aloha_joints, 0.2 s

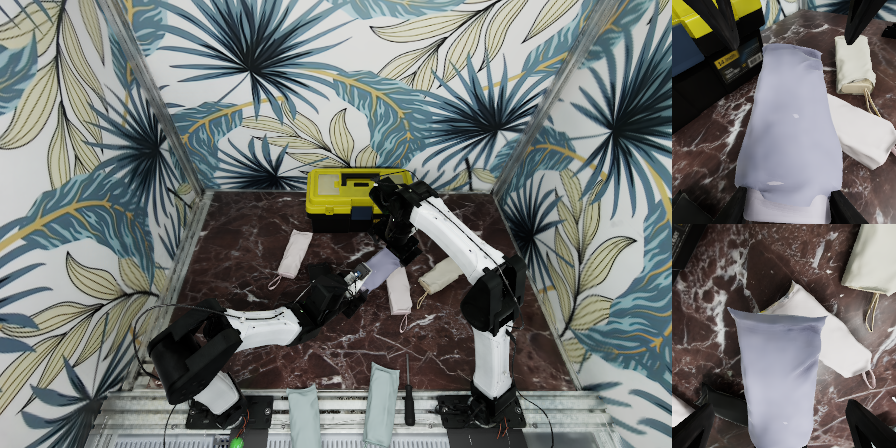R joints 31 118 118 -84 3 78, 360 -101 165, 10 0 -99, -74 -67 -8, 93. L joints -51 90 37 25 -9 5, 290 -13 106, 66 -59 -47, -71 -69 -13, 52. Camera -110 61 881, 62 -1 -78, 0 -100 1
[-0.887, 1.570, 0.650, 0.440, -0.155, 0.079, 0.56, 0.535, 2.055, 2.057, -1.473, 0.055, 1.362, 0.99]

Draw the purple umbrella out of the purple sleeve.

[-0.878, 1.567, 0.674, 0.383, -0.086, -0.026, 0.12, 0.535, 2.059, 2.055, -1.472, 0.053, 1.358, 1.00]
